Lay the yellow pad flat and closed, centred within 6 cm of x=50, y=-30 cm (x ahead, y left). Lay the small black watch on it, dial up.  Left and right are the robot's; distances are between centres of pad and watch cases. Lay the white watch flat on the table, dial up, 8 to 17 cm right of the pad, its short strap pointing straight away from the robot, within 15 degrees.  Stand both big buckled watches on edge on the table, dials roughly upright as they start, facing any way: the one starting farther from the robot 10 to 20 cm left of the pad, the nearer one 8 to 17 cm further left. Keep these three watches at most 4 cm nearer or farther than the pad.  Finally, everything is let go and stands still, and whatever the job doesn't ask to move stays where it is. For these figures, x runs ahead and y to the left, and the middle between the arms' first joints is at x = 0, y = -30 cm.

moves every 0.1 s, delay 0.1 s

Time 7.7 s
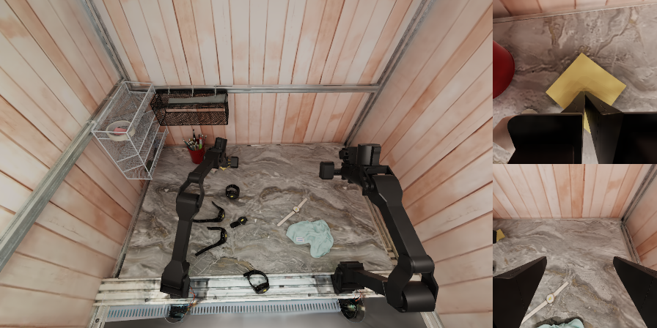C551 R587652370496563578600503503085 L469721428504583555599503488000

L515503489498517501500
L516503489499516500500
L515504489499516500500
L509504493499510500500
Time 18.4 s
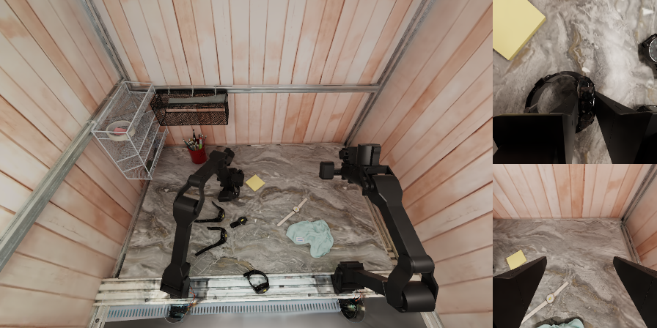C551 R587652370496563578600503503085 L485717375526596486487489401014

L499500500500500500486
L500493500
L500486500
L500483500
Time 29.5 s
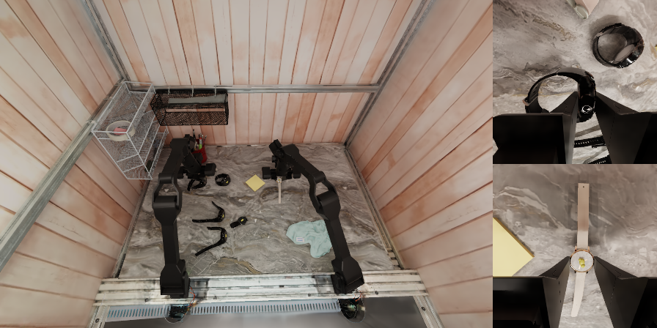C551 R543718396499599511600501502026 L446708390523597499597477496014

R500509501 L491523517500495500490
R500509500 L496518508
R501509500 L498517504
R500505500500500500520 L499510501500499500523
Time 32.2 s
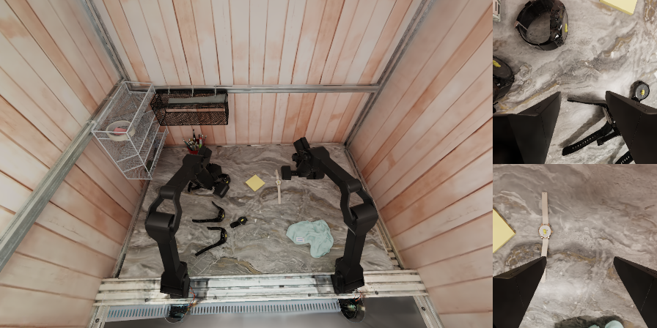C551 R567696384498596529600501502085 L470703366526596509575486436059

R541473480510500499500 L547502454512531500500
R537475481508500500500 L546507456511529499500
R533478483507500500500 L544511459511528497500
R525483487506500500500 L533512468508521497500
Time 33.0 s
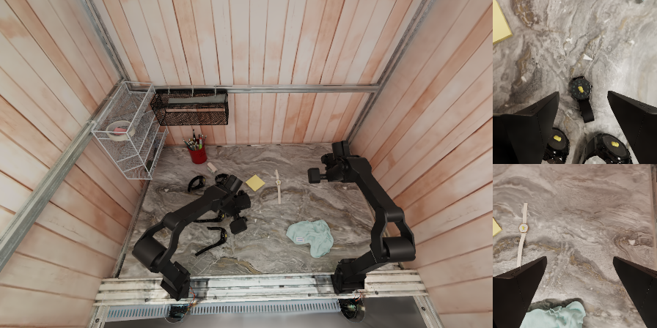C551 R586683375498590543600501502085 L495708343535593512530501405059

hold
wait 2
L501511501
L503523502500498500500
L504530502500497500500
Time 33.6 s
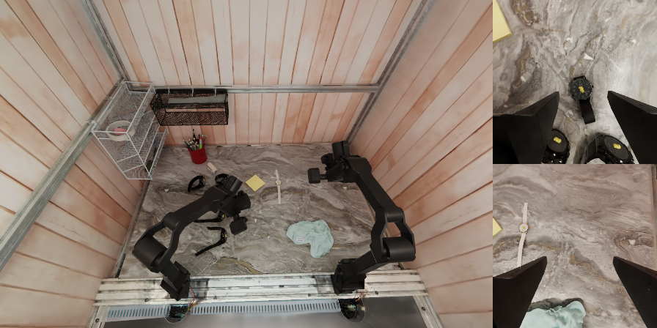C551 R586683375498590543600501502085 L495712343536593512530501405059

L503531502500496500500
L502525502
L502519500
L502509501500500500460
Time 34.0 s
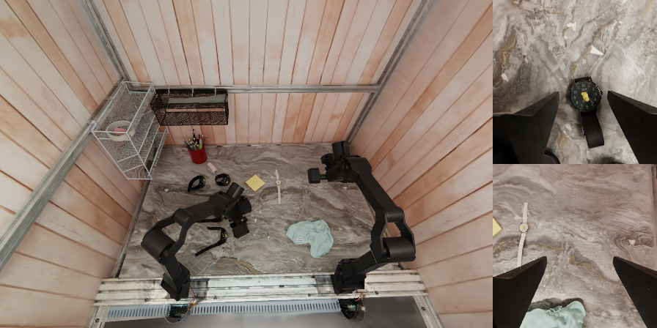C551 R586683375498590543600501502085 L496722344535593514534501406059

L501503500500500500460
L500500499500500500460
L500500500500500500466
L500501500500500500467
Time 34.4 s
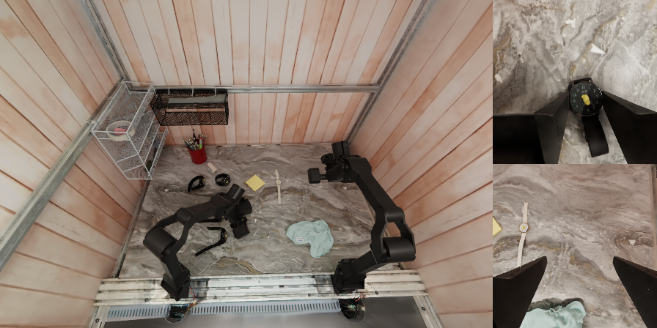C551 R586683375498590543600501502085 L496723344535593514534501406034

L500500501500500500466
L500493500
L500486499
L500484499
L499485500
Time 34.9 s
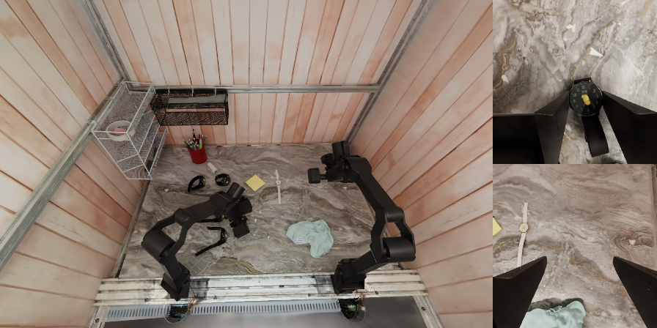C551 R586683375498590543600501502085 L496719344535593514534501406034

L499492500
L500497500
hold
hold
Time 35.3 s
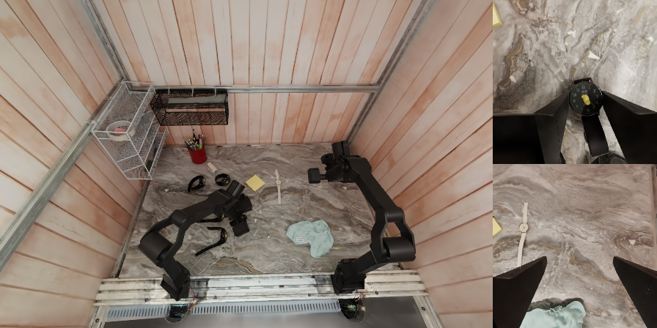C551 R586683375498590543600501502085 L496717344535593514534501406034

L504500512500498500490
L508499524500496500490
L513497541500493499490
L516497551500491499490
L518496557500490500490
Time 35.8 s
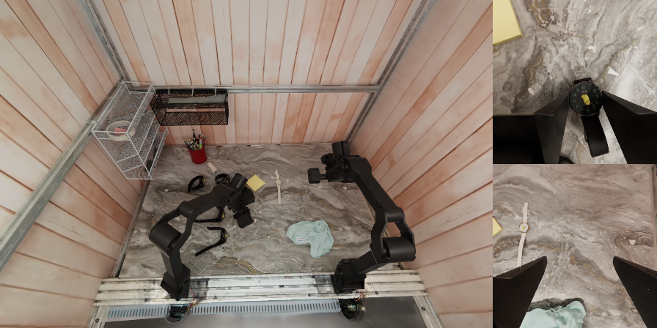C551 R586683375498590543600501502085 L501716359534592516542501409034

L519497558500490500490
L519497558500490500490
L518497558500490499490
L517497555500490500490
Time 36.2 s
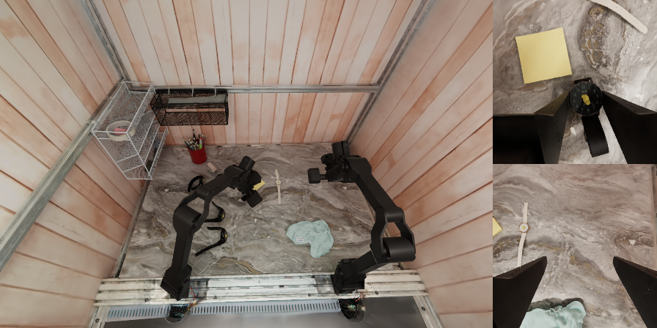C551 R586683375498590543600501502085 L509716382532592521554501416034

L516497552500490500490
L511502536500493500490
L507507521500496500490
L503513510
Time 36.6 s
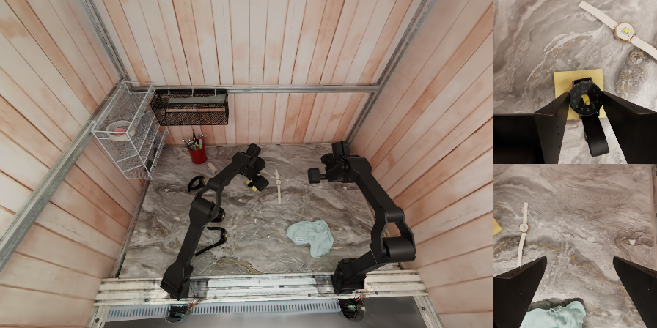C551 R586683375498590543600501502085 L514717398529592525562501422034

L501515505
L500509501499500500518
L500503500500500500518
L500500500500500500518
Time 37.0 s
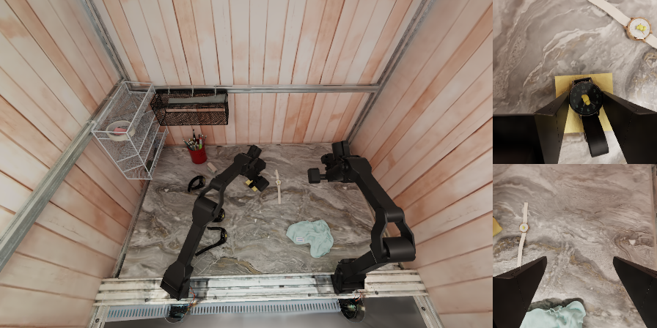C551 R586683375498590543600501502085 L514721398529593524563501422051

hold
hold
hold
hold
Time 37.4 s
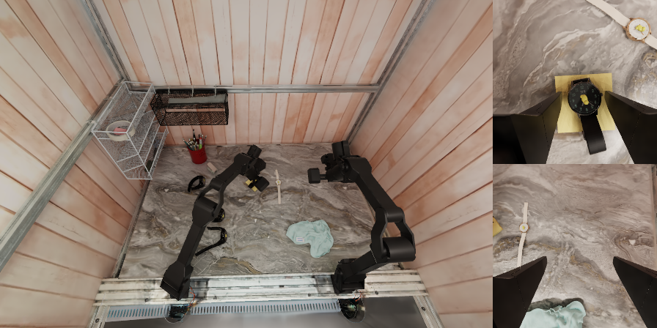C551 R586683375498590543600501502085 L514721398529593524563501422052

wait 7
L499488499
L497477497
L490470490500496499511
L485467483501492499511
L475471472501484498529
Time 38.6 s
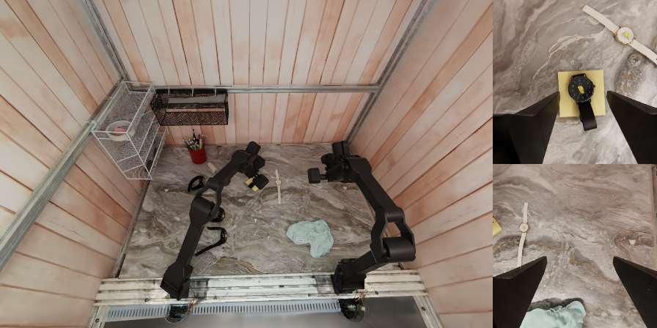C551 R586683375498590543600501502085 L511710395528592525567500425065

L469473463501479498521
L465474459501477498512
L465473459502477498500
L467475462502478498500
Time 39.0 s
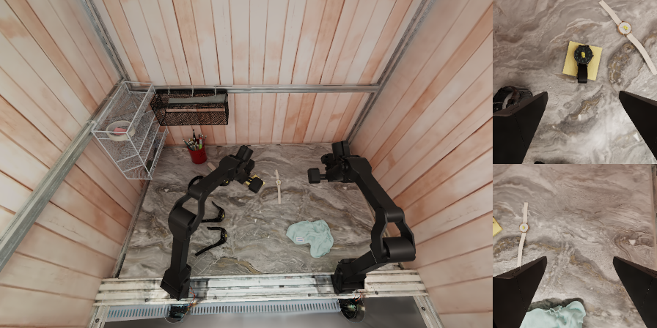C551 R586683375498590543600501502085 L497698379521591535586501449086

L469476464502479498500
L476482472501484499500
L483486480501489499500
L491494490500495500500
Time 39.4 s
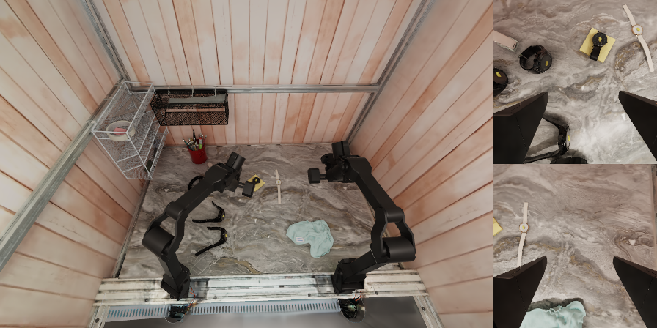C551 R586683375498590543600501503085 L488690368513590542595500470086

L497497497
hold
hold
hold
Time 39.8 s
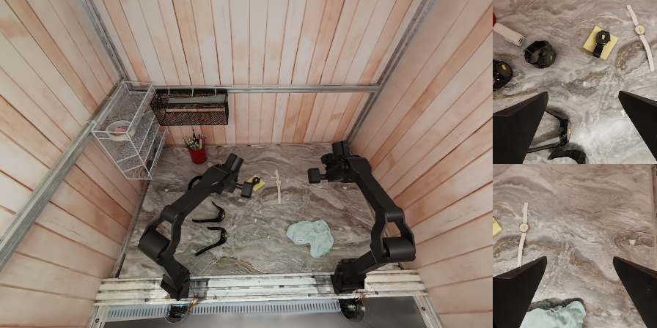C551 R586683375498590543600501503085 L487690367512590542596500471086

hold
hold
hold
hold
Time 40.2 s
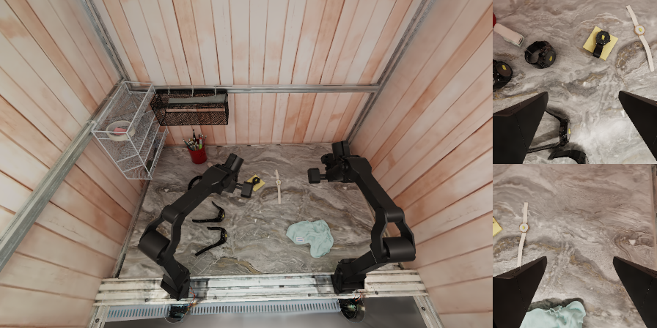C551 R586683375498590543600501503085 L487690367512590542596500471086

hold
hold
hold
hold
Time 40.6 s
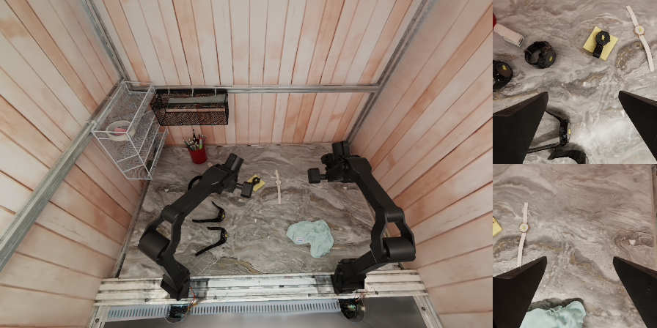C551 R586683375498590543600501503085 L487690367512590542596500471086

hold
hold
hold
hold
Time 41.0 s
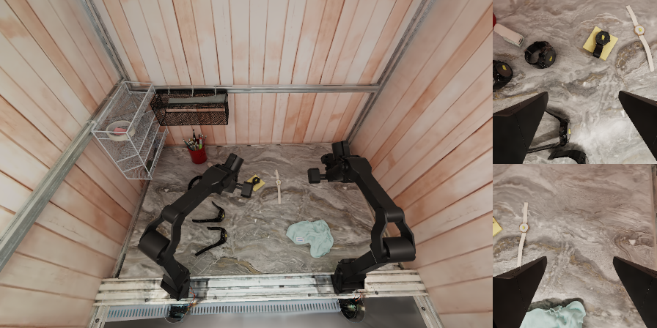C551 R586683375498590543600501503085 L487690367512590542596500471086

done
